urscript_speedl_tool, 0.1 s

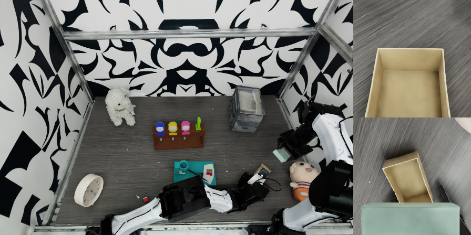R 429 712 389, -9 100 -1, 42 3 -90, 50. L 365 875 349, 65 39 65, 71 1 -71, 67. Camera 889, 0 78 63, 100 0 0

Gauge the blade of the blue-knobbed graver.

speedl(in_tool([0.000, 0.000, 0.000, 0.00, 0.00, 0.00]), a=5) # right
rq_move(120) # right
speedl(in_tool([0.018, -0.004, -0.087, 0.03, 0.02, -0.03]), a=5) # left
rq_move(64) # left
